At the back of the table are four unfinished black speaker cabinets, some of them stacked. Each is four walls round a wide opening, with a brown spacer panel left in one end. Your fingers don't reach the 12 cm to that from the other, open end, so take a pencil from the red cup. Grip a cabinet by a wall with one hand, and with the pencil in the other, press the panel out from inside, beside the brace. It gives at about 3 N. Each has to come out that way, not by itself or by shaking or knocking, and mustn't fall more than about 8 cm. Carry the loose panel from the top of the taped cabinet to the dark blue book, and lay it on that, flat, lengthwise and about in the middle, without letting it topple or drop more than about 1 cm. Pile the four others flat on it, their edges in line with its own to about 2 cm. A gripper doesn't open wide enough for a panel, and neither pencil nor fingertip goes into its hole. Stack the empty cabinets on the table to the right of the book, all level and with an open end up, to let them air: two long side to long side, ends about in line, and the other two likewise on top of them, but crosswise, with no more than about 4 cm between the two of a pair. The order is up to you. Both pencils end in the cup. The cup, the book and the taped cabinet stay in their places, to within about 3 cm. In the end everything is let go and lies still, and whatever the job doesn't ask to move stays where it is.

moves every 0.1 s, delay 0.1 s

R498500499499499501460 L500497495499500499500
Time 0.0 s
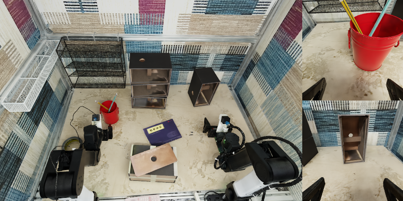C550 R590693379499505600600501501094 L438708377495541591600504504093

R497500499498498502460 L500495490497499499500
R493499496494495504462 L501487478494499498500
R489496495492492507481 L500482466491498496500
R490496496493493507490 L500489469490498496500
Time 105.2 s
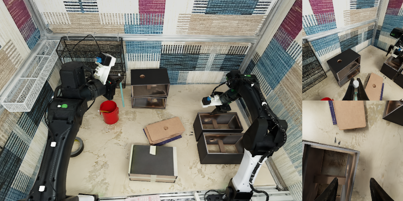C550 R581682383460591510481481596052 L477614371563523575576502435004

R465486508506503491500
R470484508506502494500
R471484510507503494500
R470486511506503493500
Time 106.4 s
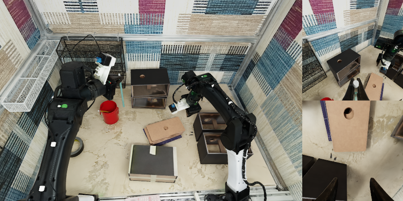C550 R553690383493599508466490594052 L477614371563523575576502435004

R505539508501500485500
R502533509501500489500
R500528510502500491500
R500522510503500492500
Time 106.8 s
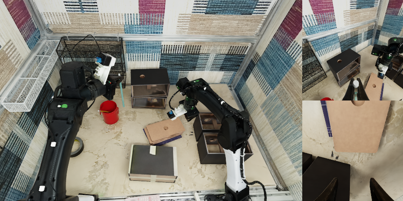C550 R555700383506600505464497593052 L477614371563523575576502435004

R500521509502500493500
R499521507502500493500
R498519507501500494500
R498516506502501495500
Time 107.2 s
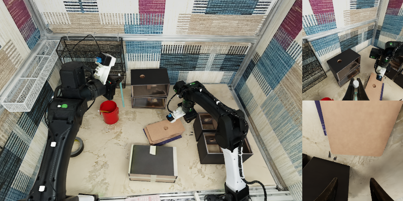C550 R556705384513599505462500593052 L477614371563523575576502435004

R498515506502501496500
R498513506502501497500
R498514506501501497500
R497514505501500497500
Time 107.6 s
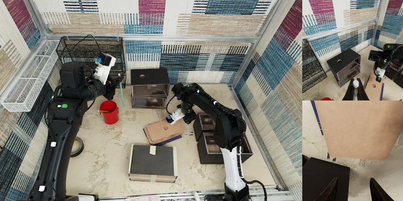C550 R557709384517598505462502592052 L477614371563523575576502435004

R497512505
R496508504
R496506504
R496506504
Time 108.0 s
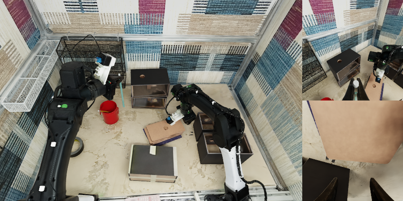C550 R557710384518598505462503592052 L477614371563523575576502435004

R496506504
R496506504
R496505503
R498504502
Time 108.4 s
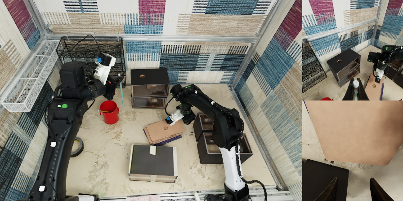C550 R556711385519598505461502592052 L477614371563523575576502435004

R499501502
hold
hold
hold
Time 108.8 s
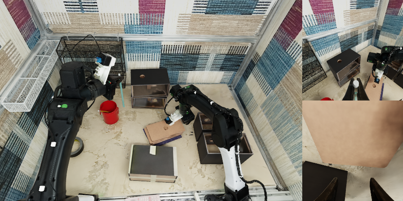C550 R556711385519598506462501592052 L477614371563523575576502435004

R500503500
R500507500
R500512500
R500515500499500501500
R500515501
R499513502
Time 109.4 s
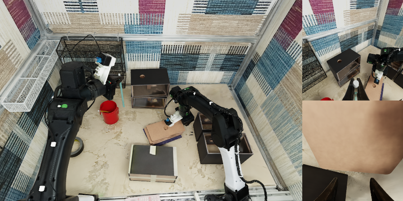C550 R556715385519598505462502592052 L477614371563523575576502435004

R497509501
R495505500
R493502498
R491501496
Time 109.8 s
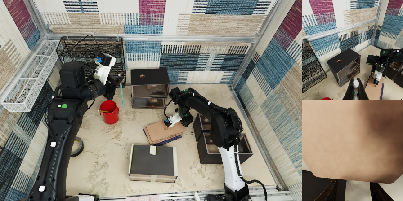C550 R555717385519598506462501593052 L477614371563523575576502435004

R491501496
R490501495
R488501494
R488501494498499503500
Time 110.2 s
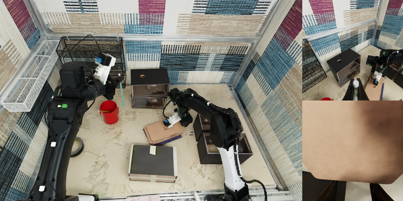C550 R555717385520598507463501593052 L477614371563523575576502435004

R489501495498499503500
R490501495498499503500
R490501495498498503500
R490501495498498503500
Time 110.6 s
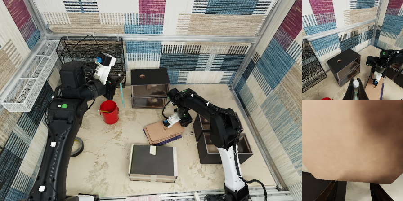C550 R554717385520598507464501593052 L477614371563523575576502435004

R490501495498498503500
R491501495498498503500
R492501496498498503500
R492501496498498503500
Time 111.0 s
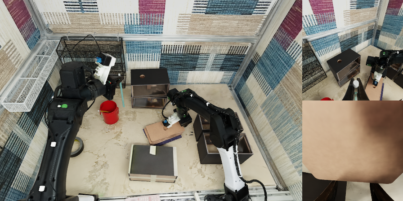C550 R554717385520598507464501593052 L477614371563523575576502435004

R493501496498499503500
R494501497498499503500
R496501497498499502500
R498501498
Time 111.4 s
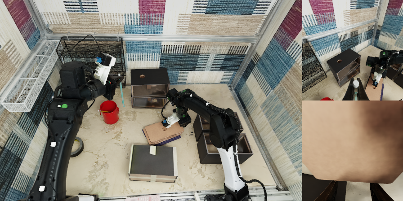C550 R552717384518598507463500593052 L477614371563523575576502435004

hold
hold
hold
R502501500
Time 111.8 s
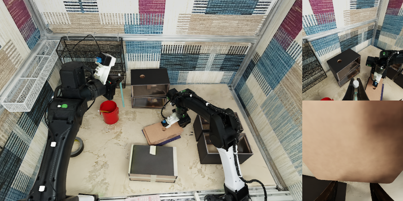C550 R552717384517598506463501593052 L477614371563523575576502435004

R502501500
R502500500
R502501500
R502501499
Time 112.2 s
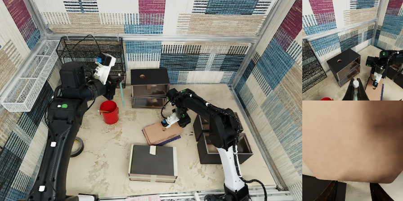C550 R551717384517598506462501593052 L477614371563523575576502435004

R502500500
R502500500
R502500500
R502500499
R503495500
R504490500501500500500
R506475501502500501500
R508460503503500502500
R504447506508500506508
R502438512515500509508
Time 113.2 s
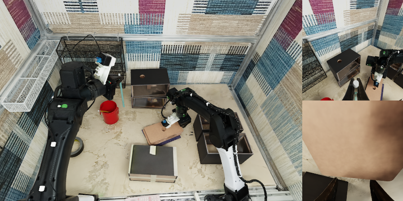C550 R550712383514599504460502592057 L477614371563523575576502435004

R498437515521500512505
R494436519526500514500
R490441521528500516500
R486446525529499517500
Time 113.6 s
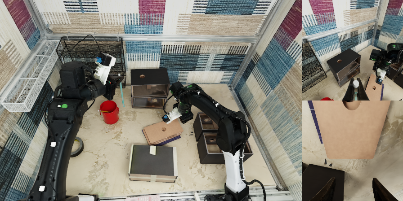C550 R548700383503599517458486590059 L477614371563523575576502435004

R484448527530499518500
R483446529531500519500
R483445530532500519500
R483443531533500520500
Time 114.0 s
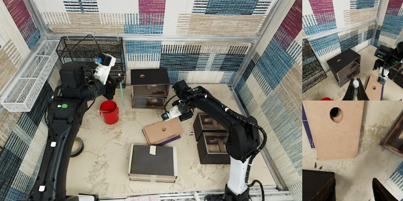C550 R542694385488593533458465583059 L477614371563523575576502435004

R484445531533500520500
R484446531534500520500
R484446531534499521500
R483444531535499521500
